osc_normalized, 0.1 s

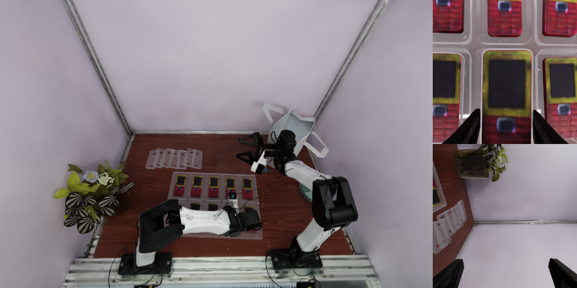R 363 -82 291, 5 100 -1, 1 1 100, 94. L 159 -50 52, 48 -10 -87, -8 -99 6, 55. Camera -127 56 903, 65 -5 -76, -4 -100 3

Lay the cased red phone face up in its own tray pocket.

[0.000, 0.000, 0.000, 0.000, 0.000, 0.000, -0.99, 0.000, -0.001, -0.039, 0.026, 0.004, 0.000, 0.68]
